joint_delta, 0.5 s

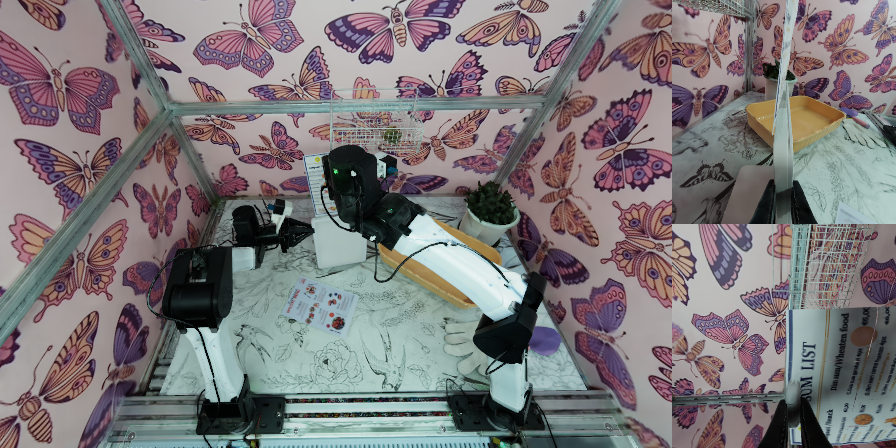R joints 52 118 127 -18 41 91, 445 71 438, 98 17 -11, -10 -9 -99, 8. L joints 1 118 63 46 82 -1, 433 146 189, 16 -99 0, -97 -16 16, 13. Camera -49 69 799, 63 0 -77, -1 -100 -1

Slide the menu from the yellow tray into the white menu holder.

R504487481520504502492 L503509508410501521487
